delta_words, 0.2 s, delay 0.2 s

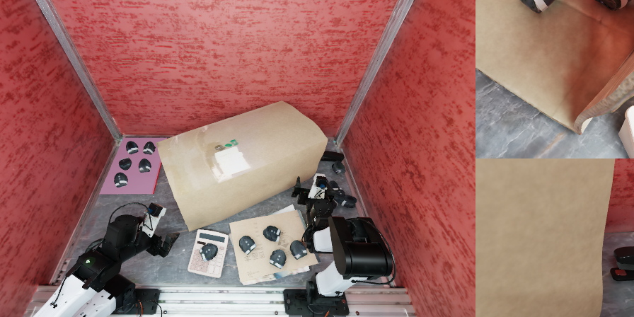R 289 736 497, 13 5 99, 99 2 -13, 91. L -234 751 314, 44 62 65, 86 -7 -51, 90. Camera 878, 1 77 64, 100 -1 0

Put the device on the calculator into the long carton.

R right 0 L right 55 up 11 near 69 tipnear 6 cw 10 tipleft 7 open 1
